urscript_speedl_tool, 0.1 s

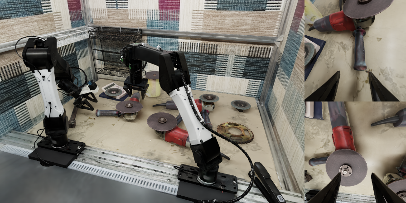R -80 461 904, -2 98 20, 96 8 -27, 66. L -315 530 937, 68 72 10, -6 20 -98, 63. Camera 600, 0 48 88, 100 1 0

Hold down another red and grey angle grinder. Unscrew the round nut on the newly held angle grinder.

speedl(in_tool([-0.014, -0.033, -0.011, 0.04, 0.05, -0.09]), a=5) # right
rq_move(76) # right
speedl(in_tool([0.000, 0.000, 0.000, 0.00, 0.00, 0.00]), a=5) # left
rq_move(85) # left
